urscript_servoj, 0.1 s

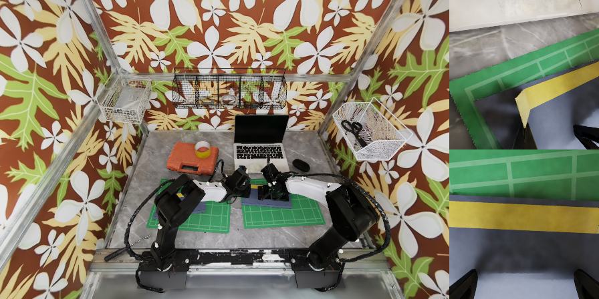R joints 29 95 52 -35 5 31, 275 -165 19, 20 0 -98, -4 -100 -1, 94. L joints -47 113 59 6 4 -34, 314 -52 19, 39 -53 -75, -36 -84 41, 0. Camera -115 68 878, 63 -1 -78, 0 -100 1
servoj([0.5070, 1.6663, 0.9030, -0.6160, 0.0858, 0.5403]) # right
rq_move(0) # right
servoj([-0.8201, 1.9724, 1.0325, 0.0968, 0.0659, -0.5953]) # left
rq_move(255) # left

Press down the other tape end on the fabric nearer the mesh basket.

servoj([0.4998, 1.6726, 0.8573, -0.6089, 0.0906, 0.5413]) # right
servoj([-0.7933, 1.9788, 1.0330, 0.0964, 0.0441, -0.5729]) # left
